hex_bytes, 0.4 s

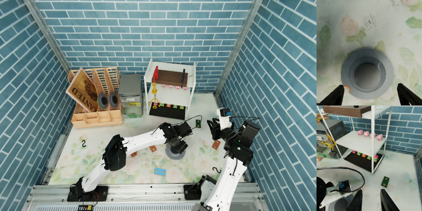R 265 591 389, -33 35 88, 94 2 35, 29. L 122 811 369, 28 94 22, 68 -3 -73, 80. Camera 894, 0 77 64, 100 -1 0

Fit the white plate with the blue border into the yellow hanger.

8068007FE800800800B037E27EC7EE80F7FC802211
